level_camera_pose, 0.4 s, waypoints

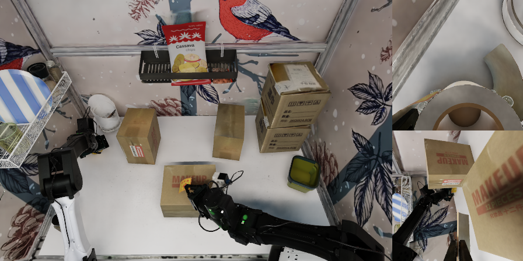R -35 705 344, -62 36 70, 29 93 -21, 1. L -513 886 649, -29 84 45, 85 2 52, 82. Camera 909, -1 76 65, 100 1 0
R491676336438536570529593479001 L372721412471584545585502552082

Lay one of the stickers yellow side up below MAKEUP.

R492684336440541568535591476000 L374711410472583548586500551080
